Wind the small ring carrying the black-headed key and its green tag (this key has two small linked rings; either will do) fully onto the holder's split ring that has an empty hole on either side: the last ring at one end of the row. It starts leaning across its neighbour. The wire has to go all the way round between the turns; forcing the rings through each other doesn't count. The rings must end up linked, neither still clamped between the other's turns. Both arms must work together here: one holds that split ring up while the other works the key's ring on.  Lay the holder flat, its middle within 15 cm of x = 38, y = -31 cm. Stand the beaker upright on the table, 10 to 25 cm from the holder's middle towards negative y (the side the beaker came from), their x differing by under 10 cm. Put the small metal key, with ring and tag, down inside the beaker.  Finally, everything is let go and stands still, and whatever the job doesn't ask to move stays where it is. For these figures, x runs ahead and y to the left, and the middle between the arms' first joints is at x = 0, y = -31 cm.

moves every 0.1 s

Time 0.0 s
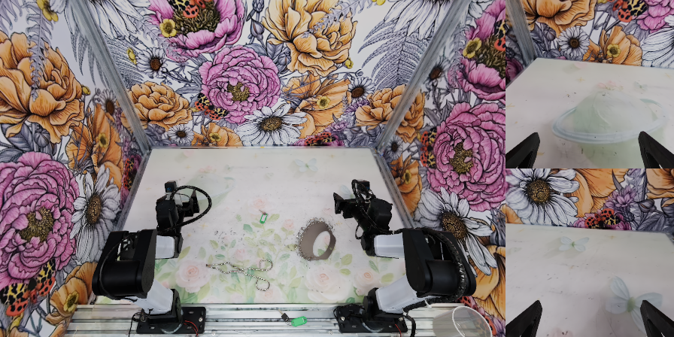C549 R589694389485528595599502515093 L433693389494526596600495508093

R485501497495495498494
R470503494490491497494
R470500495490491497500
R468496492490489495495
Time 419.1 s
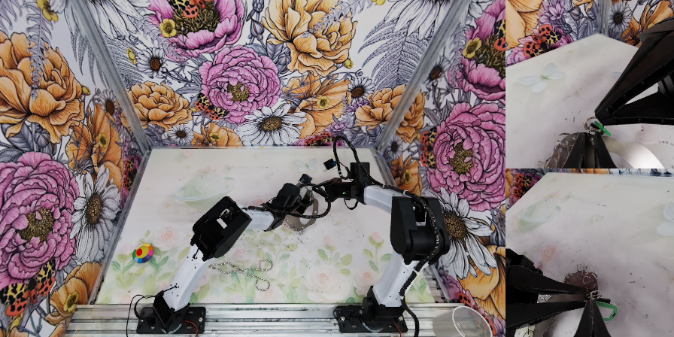C549 R560699397428554544567537564001 L555703397566534567571500430009

L500500500500500500495
L500500500500500500495
L500500499500500500495
hold
hold
L499499500500500500505
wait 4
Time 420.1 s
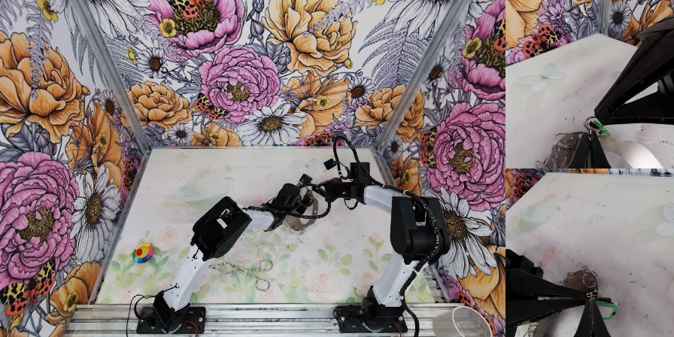C549 R560699397428554544567537564000 L555703397566534567571500430004

R501500500498500502499 L500499500501500499500
R501500500496500505500 L500499499
R502501500494500507500 L500498499502500497500
R502503498492501509500 L500498499503500497500
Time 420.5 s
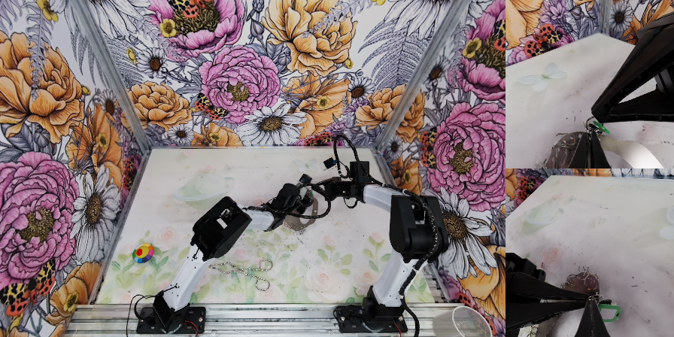C549 R559698398426552542565540565000 L555703397566534568572500430004

R504504498491501509500 L500497499503500496500
R504503497491502509500 L499497499504500496500
R504503498491502510500 L499496499504500495500
R504503497491502510500 L499496499504501495500
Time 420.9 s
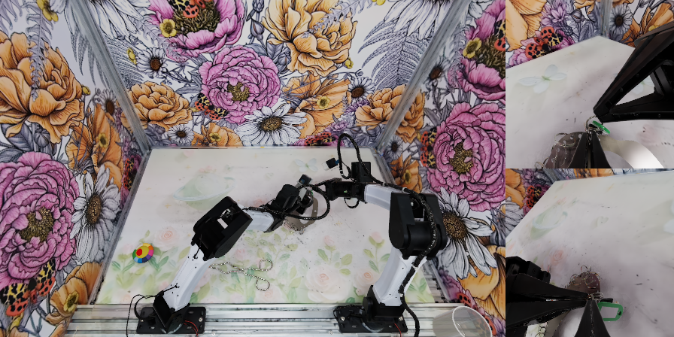C549 R560699398422548540562550561000 L555703397566532568572500430004

R504502498490502512500 L499495499505500495500
R504501499489503514500 L499494499505501494500
R503500500489503515500 L499493498505501494500
R502499500489504516500 L499493499506501494500
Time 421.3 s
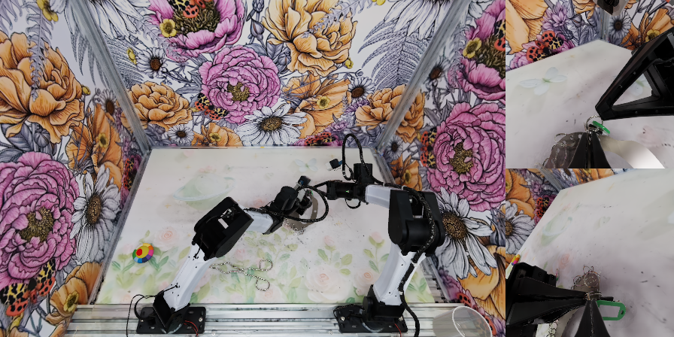C549 R560699398418542538557562555000 L555703397567528569572500430004

R502499499488504517500 L500493498506501494500
R502501498487504517500 L500493498506501493500
R502504495486504517500 L500492498506501493500
R502506494485504517500 L500491498506501493500
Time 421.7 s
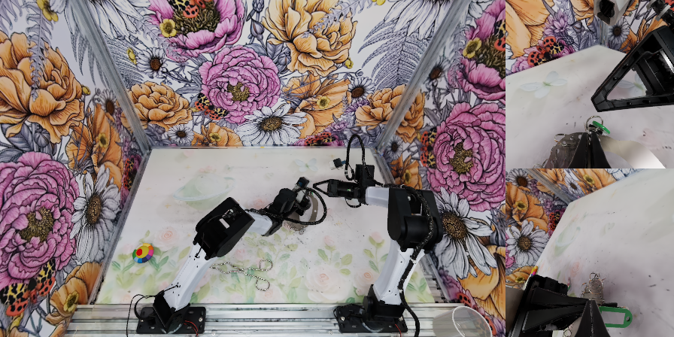C549 R560698400413532538548574546000 L555703397568523570572500430004

R502506494485504517500 L500491498506501493500
R502504495486504517500 L499491498506501493500
R503503496486505517500 L499491498506501493500
R503503496486505517500 L499491498506501493500
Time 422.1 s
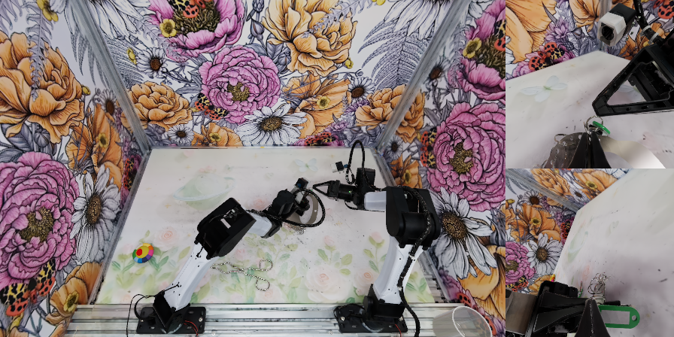C549 R560699399411523538537586535000 L555702397569518570572500430004

R502502496486505516500 L499491498506501493500
R502502496486505516500 L499490498507501493500
R502501496487505515500 L499489498507501493500
R502500496487506515500 L498488498507501493500
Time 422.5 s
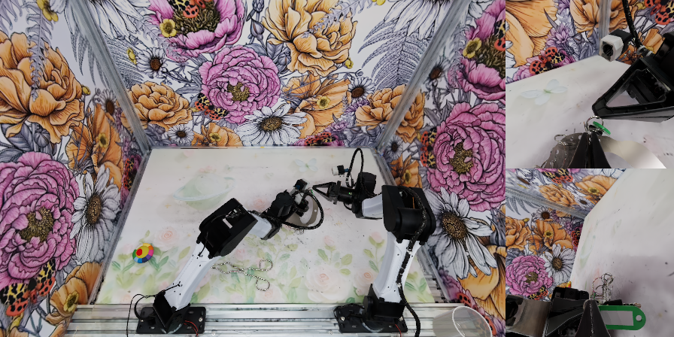C549 R560700399410514540525594522000 L555702397569513571572500430004

R502500496487506515500 L498488498507501493500
R502499496487506515500 L498488498507500493500
R502499497486506515500 L498488498507501493500
R502499497486507515500 L498488498507501493500
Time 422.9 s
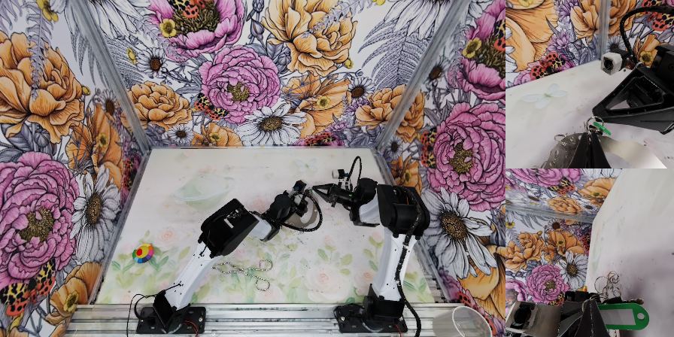C549 R560699399410506543512599510000 L555701397570508571571500430004

R503500497489506511500 L498488498506500494500
R503500498493505507500 L498489498505500495500
R503500498496504503500 L498490498504500495500
R502502498497503502500 L498492498503500496500
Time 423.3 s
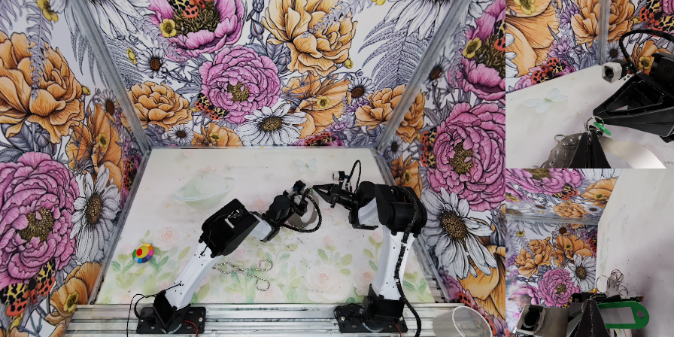C549 R560698399410503544505600504000 L555700397570505571571500430004

R502504498497503501500 L497494498502500497500
R502504498498503501500 L498495498502500497500
R502505498498503500500 L498495498502500497500
R502505498498503500500 L498495498502500497500
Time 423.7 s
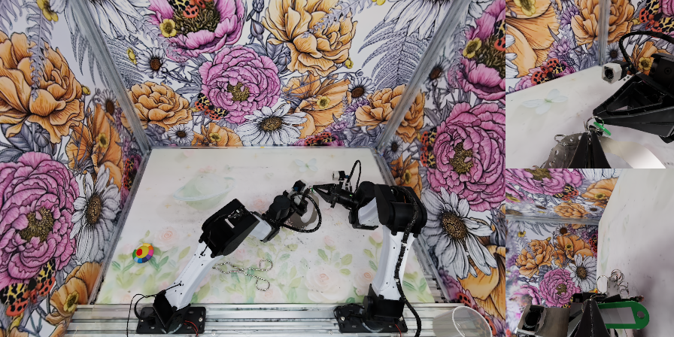C549 R560698399410502544505600504000 L555700397570504571571500430004

R502505498498503500500 L497495498502500497500
R502505498498503500500 L497495498502500497500
R502505498498503500500 L498495498502500497500
R502506498498503500500 L498495498502500497500
R502505498498503500500 L498495498502500497500
R502505498498503500500 L498495498502500497500
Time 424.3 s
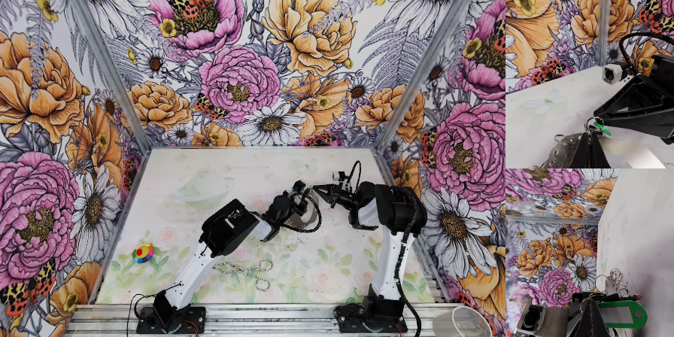C549 R560698398410503544505600503000 L555700397570504571571500430004

R501504498498503500500 L497495498502500497500
R502504498 L498496498
R502503499 L499497498
R502502500 L499498499
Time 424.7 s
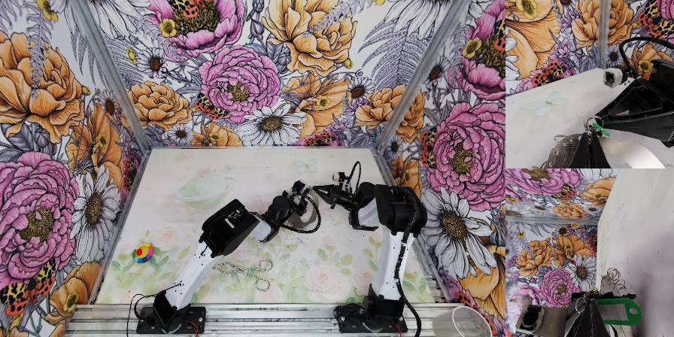C549 R560699398410503544505600503000 L554699396570502572572500430004

R502502500 L499498499
R502502500 L499498499
R502502500 L499499499
R502502500 L499499499
R502502500
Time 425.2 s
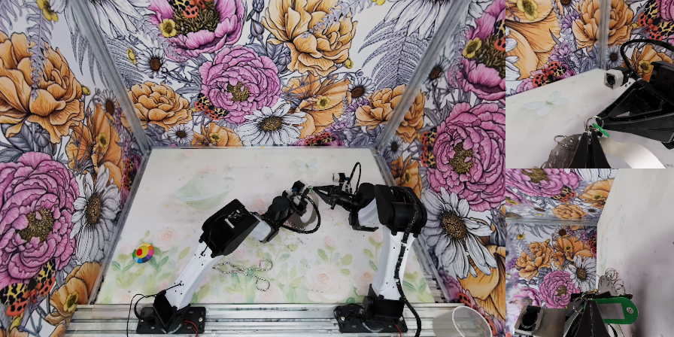C549 R560700398411503546505600502000 L554699396570502572572500430004

hold
hold
hold
hold
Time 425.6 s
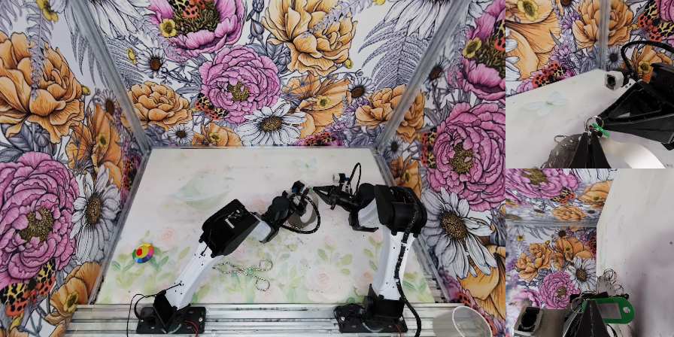C549 R560700398411504546505600501000 L554699396570501572572500430004

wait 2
R503498499
R507498498
R510498498
R512497498
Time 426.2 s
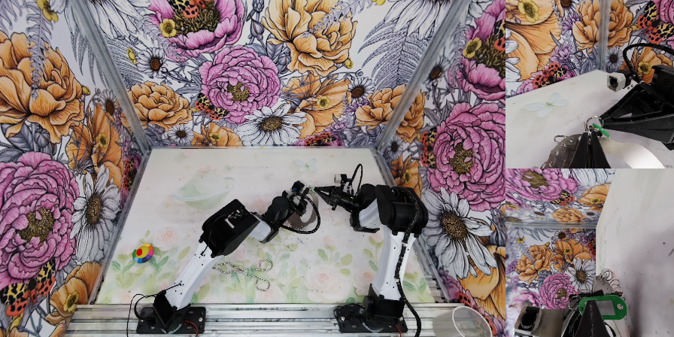C549 R562700398412504548505600500000 L554699396570501572572500430004

R508494498505496495500
R503492498509493489500
R500489499512490484514
R499486501514489482506
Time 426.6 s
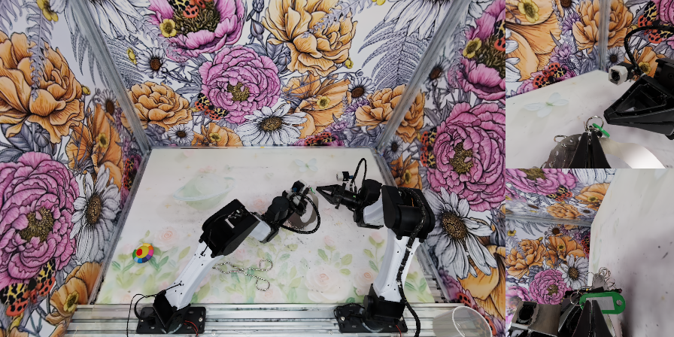C549 R564698398411510545515599508005 L554699396570501572572500430004

R499490500513489481500
R498497496511489482500
R497501493509488482506
R496501492509488482506
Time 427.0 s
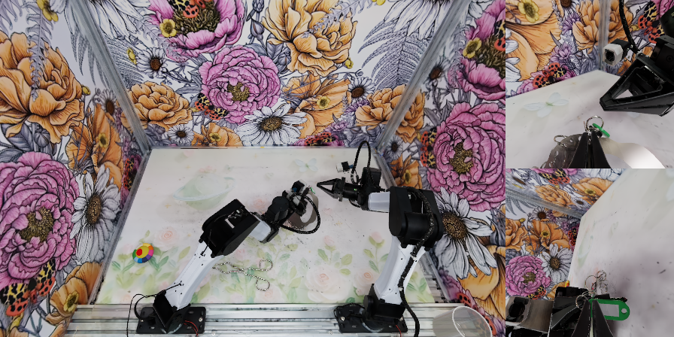C549 R564696400410522539532592524005 L554699396570501572572500430004

R495497492510489481505
R495495491511489481500
R494493491511489481500
R493493492511489481500
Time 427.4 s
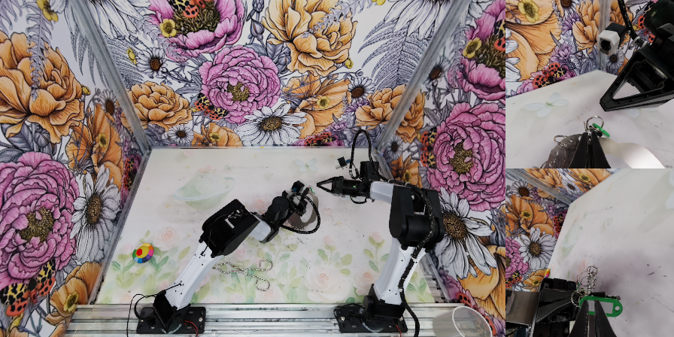C549 R564696399413535534546581537007 L554699396570501572572499430004

R494492492511489481505
R494491492512489481505
R494490493512489481500
R495489493513490481500
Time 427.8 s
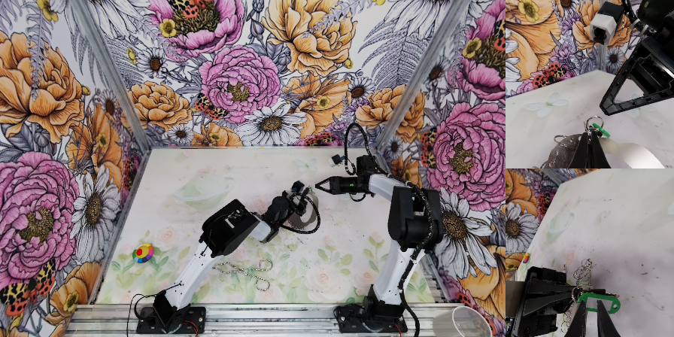C549 R562696398418548530557565550012 L554699396570501572572499430004

R495489494513490481500
R495488495513490481500
R495488497513490481500
R496488497513490481500
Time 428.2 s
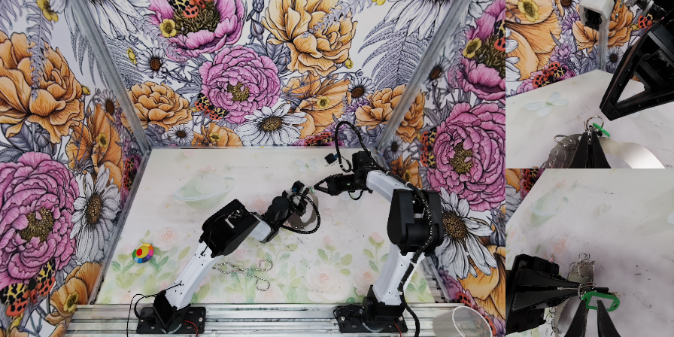C549 R561696397426560529562546563012 L554699396570501572572500430004

R497489496513490482500
R497489496513490482500
R497489497513491482500
R496489498513491481500
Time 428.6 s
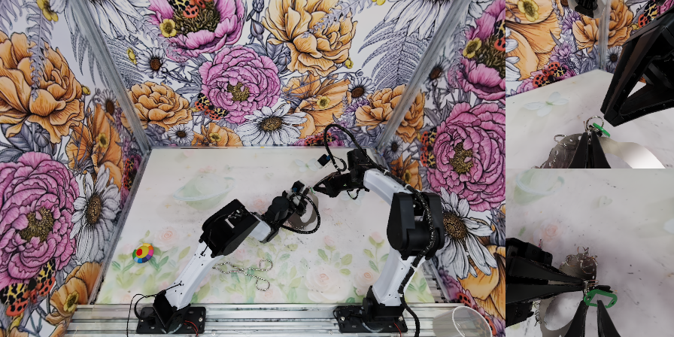C549 R560696396435570530562526574012 L554699396570501572572500430004

R498489499510493487500
R499489500506496492500
R500490500503498497500
R499490500
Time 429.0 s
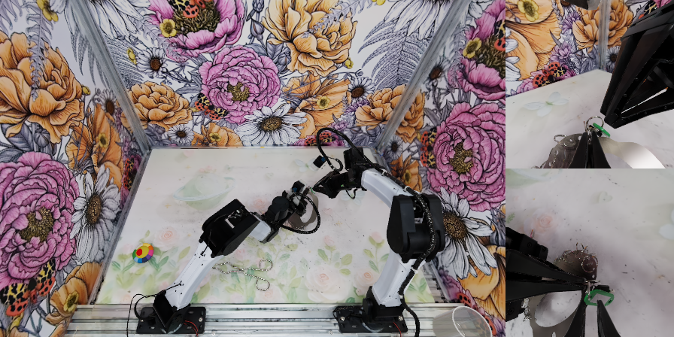C549 R560696396441574531561516578012 L554699396570501572572500430004

R499488500
R498488500
R497488500
R497487500
R497487500
R497488500
R497487500
R497487500
R497487500
R497487500
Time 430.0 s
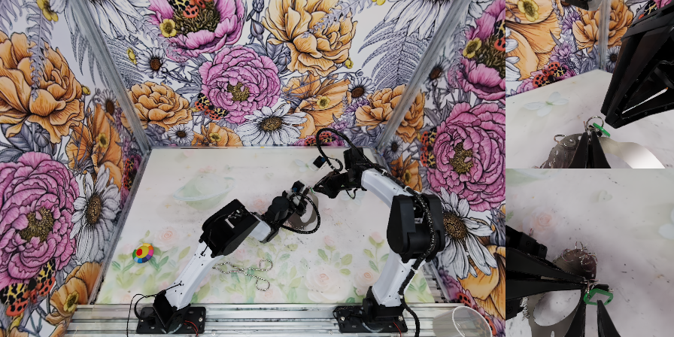C549 R560696395441575531561515578012 L554699396570501572572500430004

R497487500
R498488500
R498491500
R498495500
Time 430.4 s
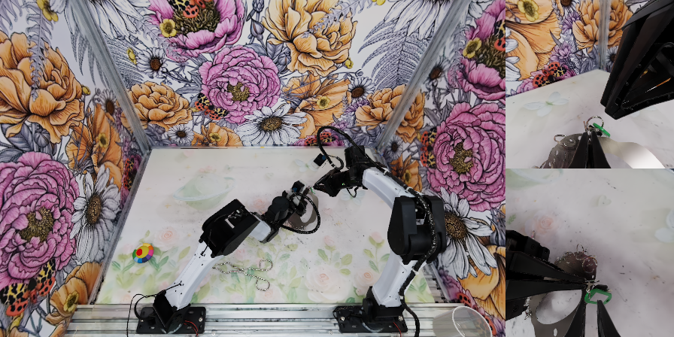C549 R560693396441574532561514578012 L554699396570501572572500430004

R498498499
R498498499
R498498500
R498498500
R498498500
R498498500
R498498500
R498498500
R498498500
R498499500
R498499500
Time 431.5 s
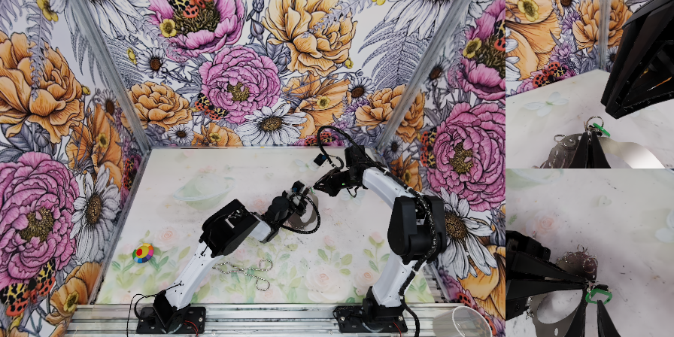C549 R560693396441574532560515578012 L554699396570501572572500430004

hold
hold
hold
hold
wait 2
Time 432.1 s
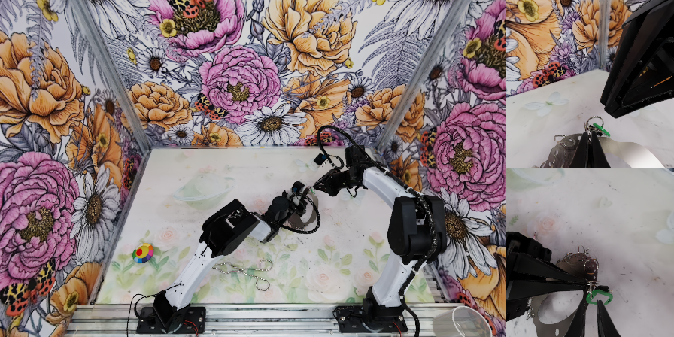C549 R560693396440574532560515579012 L554699396570501572572500430004

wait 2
R498503501
R496505502
R495506503
R494508504
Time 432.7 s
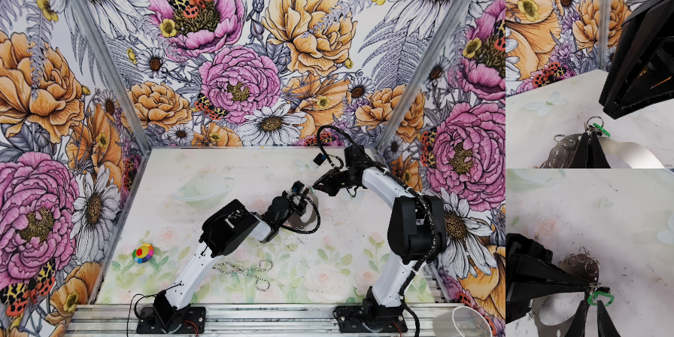C549 R559692396440573532560515579012 L554699396570501572572500430004

R494509505
R495510505
R496511505
R497512504
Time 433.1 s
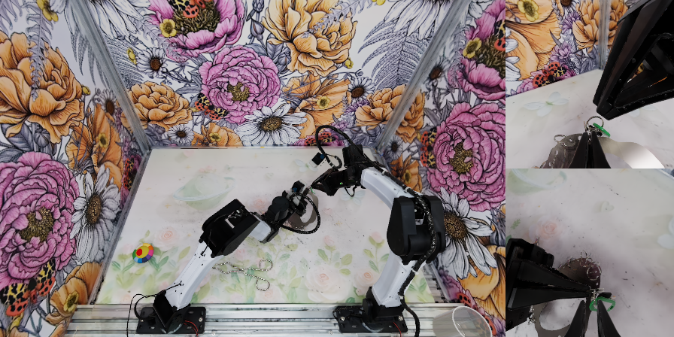C549 R558692396439573532560515579012 L554699396570501572572500430004

R498512504
R499513503
R500513503
R500513503
R500513503
R500513503
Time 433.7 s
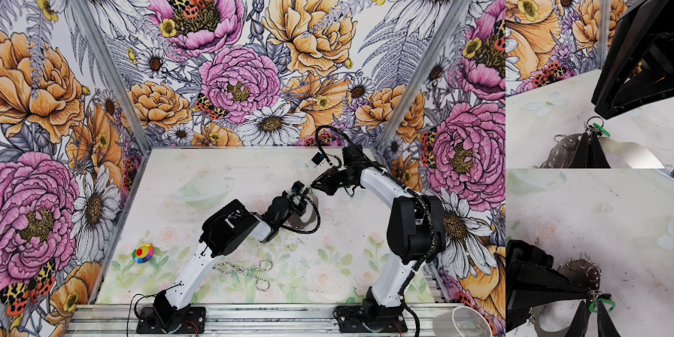C549 R558692397439573532560515579012 L554699396570501572572500430004

R500513503
R500511502
R500506501
R500503500
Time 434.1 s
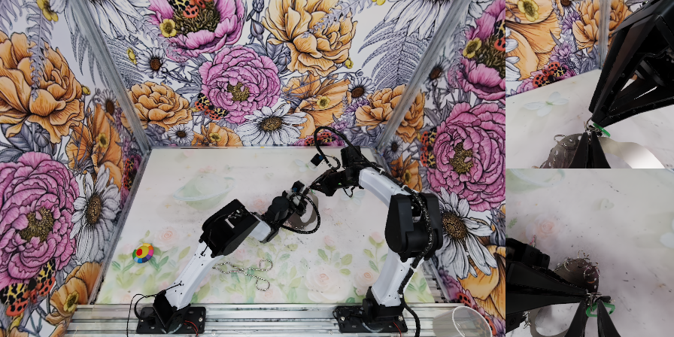C549 R558695397439573532560516579012 L554699396570501572572500430004

R500502500
R500502499
R501502499
R501502499
R501502499
R501502499
R501502499
R501502499
R501502499
R501502499
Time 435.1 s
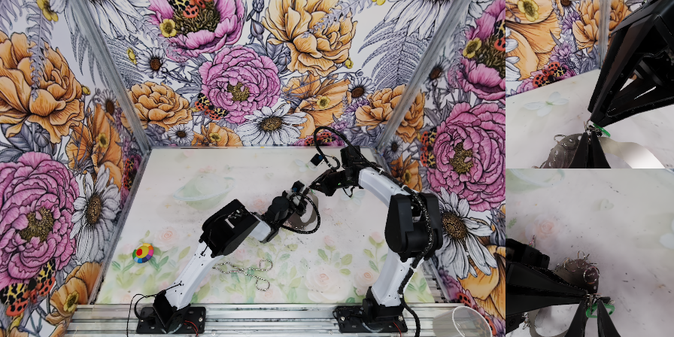C549 R557695397440573532560515579012 L554699396570501572572500430004

R501502499
hold
hold
hold
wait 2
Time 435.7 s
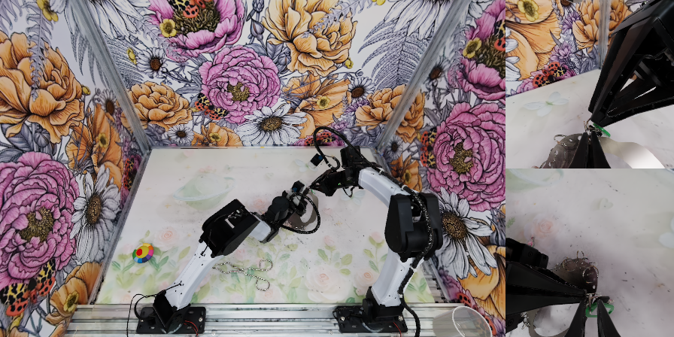C549 R558695397440574532560515579012 L554699396570501572572500430004

hold
hold
hold
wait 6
R500499500500500500488
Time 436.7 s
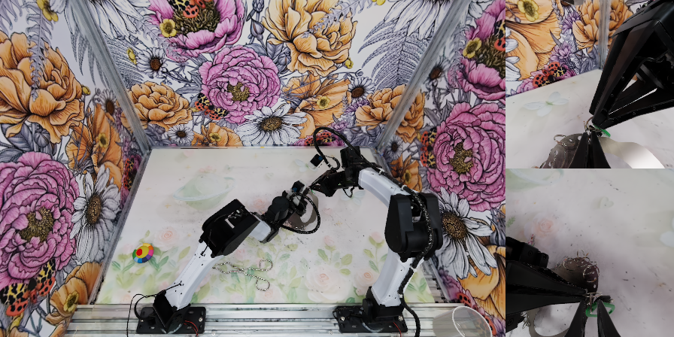C549 R558695397440574532560515579007 L554699396570501572572500430004

R500499500500500500488
hold
hold
hold
hold
hold
hold
hold
L500499500500500500508
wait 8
R500500500498501503498
R500500500497502505498
R501500501495503508498
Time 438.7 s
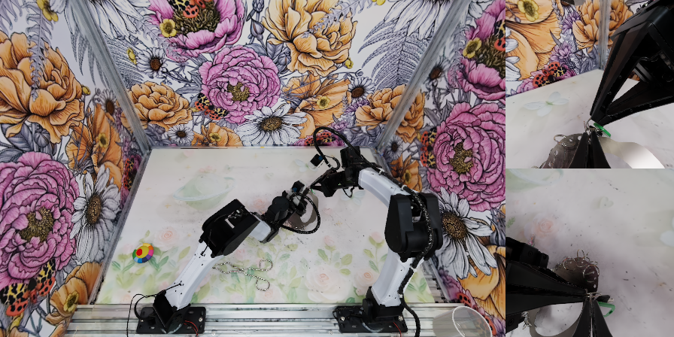C549 R558695397440574532561516578002 L554699396570501572572500430004

R499500500493502510498
R499500500492503512498
R499500501492503513498
R499500500492503513498
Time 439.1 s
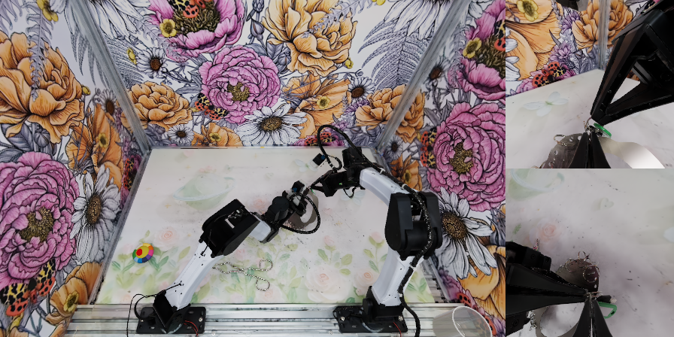C549 R558695397436571530562524575002 L554699396570501571571500430004

R499500501492503513498
R499500501493502511498
R498500501495501508498
R498499501497500506498
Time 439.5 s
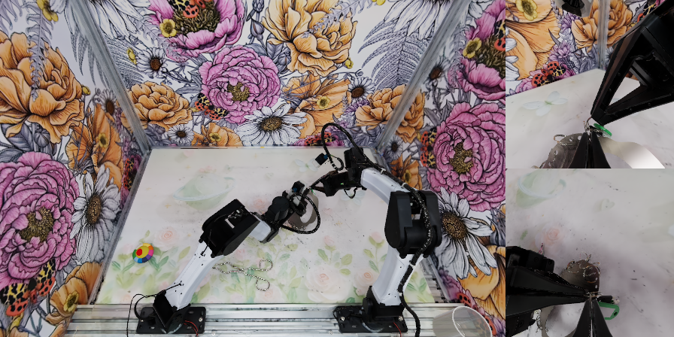C549 R558696397433568529562531572002 L554699396570502571571500430004

R498499501497500505498
R498499501498500505498
R498499501498500505498
R498498501498499505498
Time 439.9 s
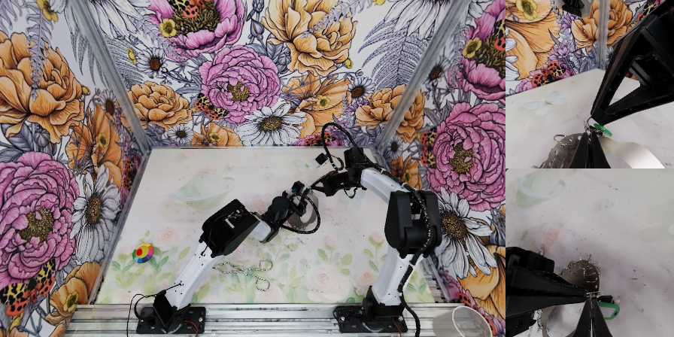C549 R558696397433568528562532572002 L554699396570502571571500430004

R498499501498499505498
R498499501498499505498
R498499501498499505498
R498499501499499505498
R498499501499499505498
R498499501499499505498
R498499501499499505498
R498499501499499505498
R498499501499499504498
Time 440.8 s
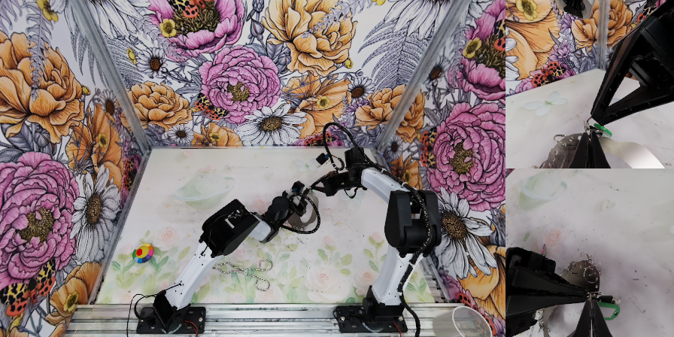C549 R558696397431567528561534571002 L554699396570502571571500430004

R498498501
R498498501
hold
hold
hold
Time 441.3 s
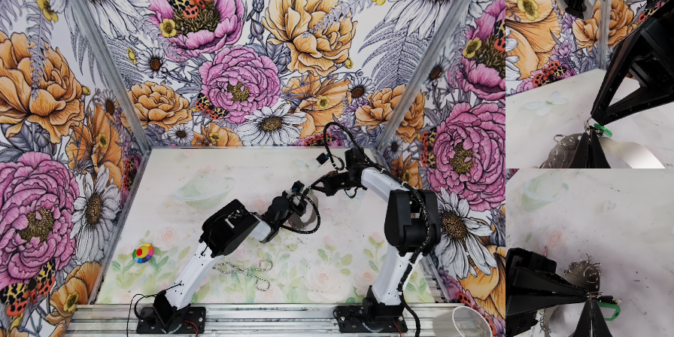C549 R558696397430566527561535571002 L554699396570502572572500430004

hold
hold
hold
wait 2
R500500500499501501498
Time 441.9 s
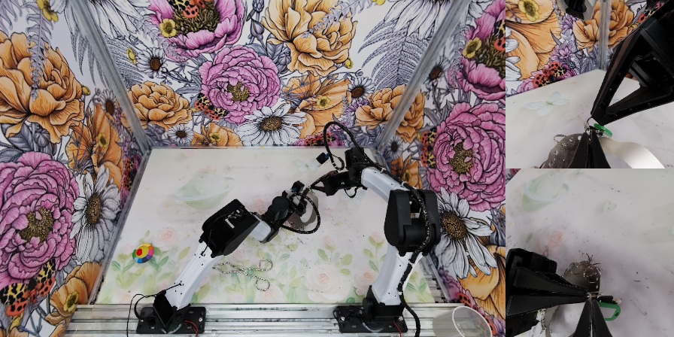C549 R558696397430566527561535571002 L554699396570501572572500430004

R501500500498501502498
R501500501497501503498
R502500501497502504498
R502501501497502504498
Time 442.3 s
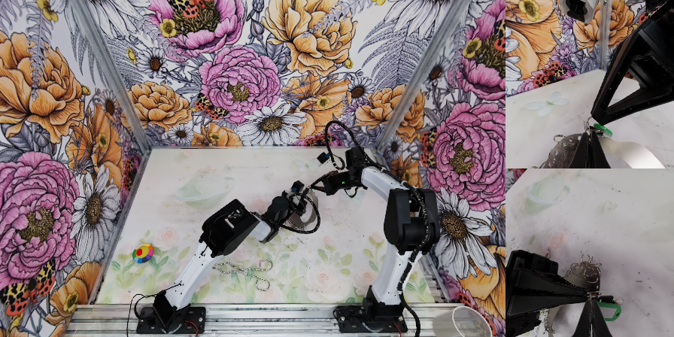C549 R558696397428564526560539570002 L554699397570501572572500430004

R503501501497502504498
R503502501496502504498
R504502502496503503498
R503502501497502502498
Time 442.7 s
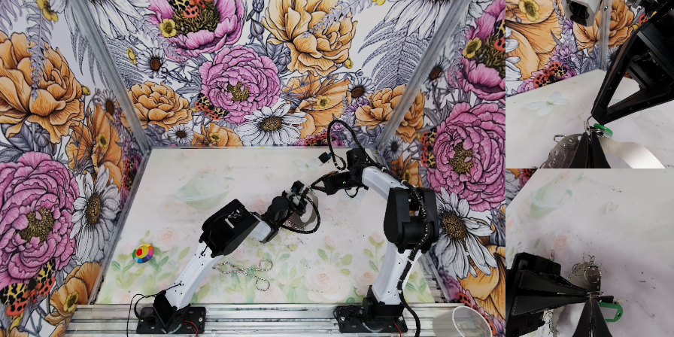C549 R558696397425562525559544567002 L554699397570501572572500430004

R503502501
R503502501
R503502501
R503501501
R503502501
R503502501
R503502501
R503502501
R503502501
R503501501
R503501501
R503501501
R503501501
R502501501
R502501501
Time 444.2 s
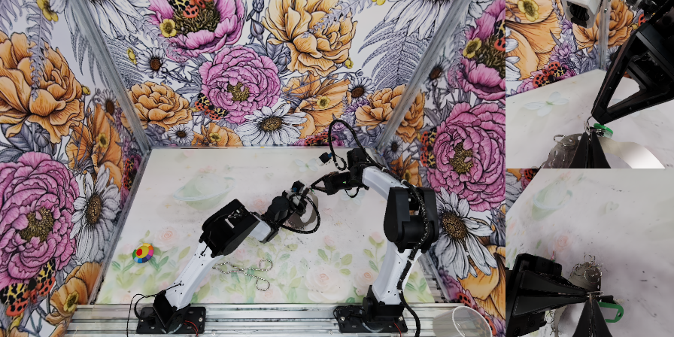C549 R558696397425561524559546566002 L554699396570501572572500430004

R502501501
R502501501
R502501502
R502501501
R502501501
R502501501
R502501502
R502501501
R502501501
R502501501
R502501501
R502501501
R502501501
R501501501
R501501501
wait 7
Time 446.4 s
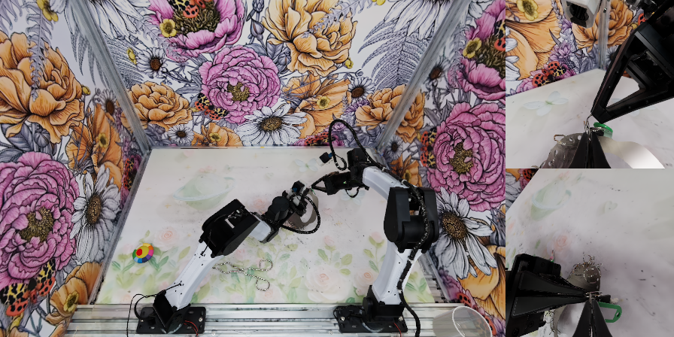C549 R559696398425562525560546566002 L554699396570502571571500430004

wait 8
R500500500498501503498
R500501501495502507498
R501501501493503510498
R501501501491503513498
